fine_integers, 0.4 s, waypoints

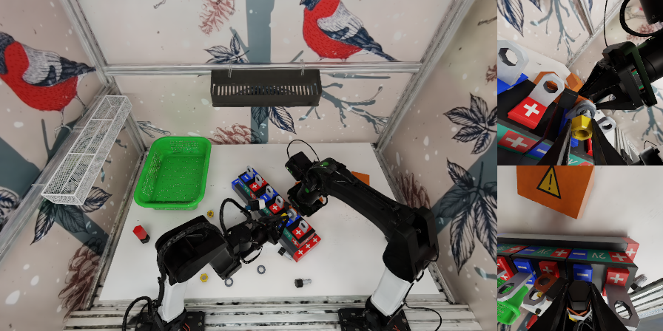R 313 -102 143, 14 10 -99, -80 -58 -17, 26. L 284 -50 135, 60 -80 1, -59 -43 68, 24. Camera -111 72 887, 64 -1 -77, -2 -100 0
31257,-10154,14304,-26612,13548,-1116,2629,28449,-4970,13512,16728,-1547,11351,2361

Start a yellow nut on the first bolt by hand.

30907,-9460,14116,-26559,13416,-560,0,27859,-4360,13512,16728,-1547,11351,0
